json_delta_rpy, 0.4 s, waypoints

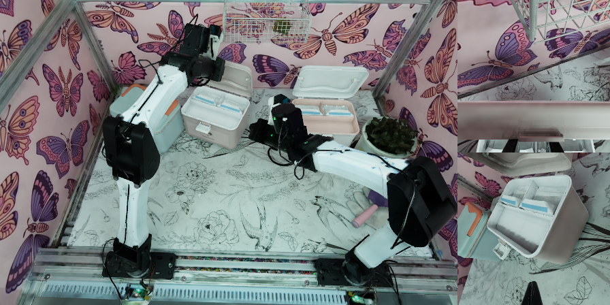R 377 -13 190, 69 53 -48, 16 -77 -61, 0. L 557 105 272, 74 -30 -60, -37 -93 0, 21. Camera -161 37 842, 56 3 -83, 4 -100 -1

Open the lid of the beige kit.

{"right": {"position": {"x": -15.5, "y": -13.2, "z": 4.5}, "rotation": {"roll": -0.1, "pitch": 0.6, "yaw": 0.0}}, "left": {"position": {"x": -1.4, "y": -3.9, "z": 0.3}, "rotation": {"roll": 0.9, "pitch": 1.3, "yaw": 0.0}}}
